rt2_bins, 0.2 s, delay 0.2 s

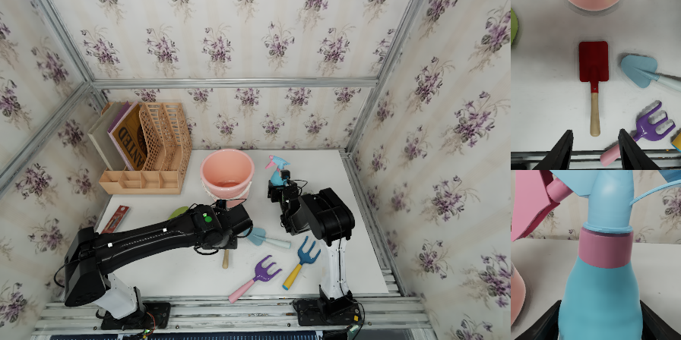R 482 -178 79, 96 15 -22, 15 -99 -4, 72. L 194 34 145, 33 -1 -94, 0 -100 1, 47. Camera -128 -61 875, 65 -2 -76, -2 -100 1

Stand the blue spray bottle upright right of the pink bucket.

0 129 128 123 128 127 128 167 128 128 128 128 128 128 119
